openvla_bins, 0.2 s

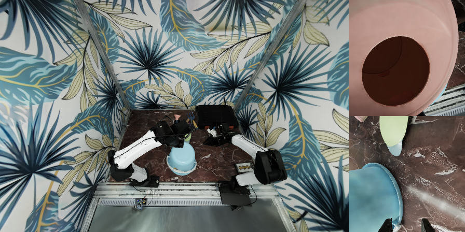R 245 215 868, -65 37 66, 76 26 60, 31. L 17 158 663, 20 36 91, 97 8 -25, 19. Camera 914, 0 -64 -77

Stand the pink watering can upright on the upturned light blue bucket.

128 128 128 128 128 128 87 137 141 113 126 142 127 0
